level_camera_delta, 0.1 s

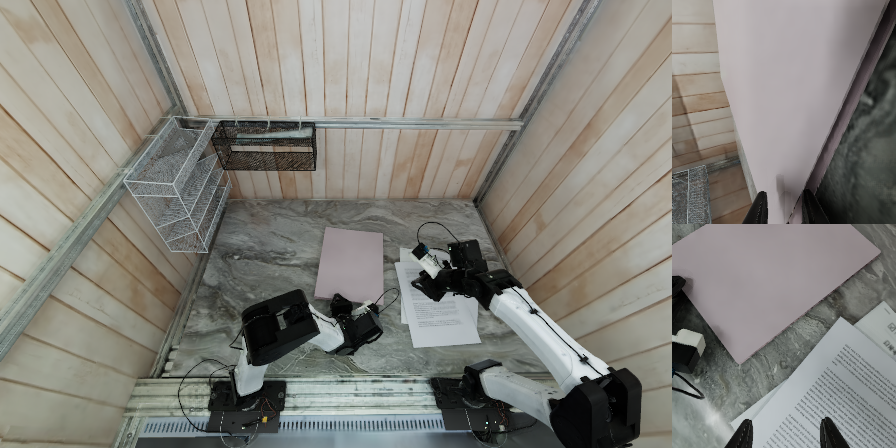R 248 721 395, -45 78 45, 71 0 70, 39. L 11 855 396, -15 42 89, 5 91 -42, 22. Camera 876, 0 76 65, 100 -1 0

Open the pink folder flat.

R500500500500500500501 L501499509500501500499
